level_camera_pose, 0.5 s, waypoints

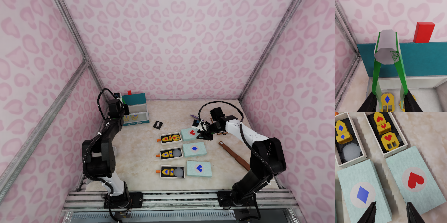R 196 786 453, -55 82 14, 25 0 97, 40. L -305 697 626, -12 43 89, 99 0 14, 36. Camera 893, 0 77 64, 100 0 0
R549697363445582514525500597040 L424674407488543589599500514036

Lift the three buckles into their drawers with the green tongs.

R549697363445582514525501597040 L421675407485540590599500516036
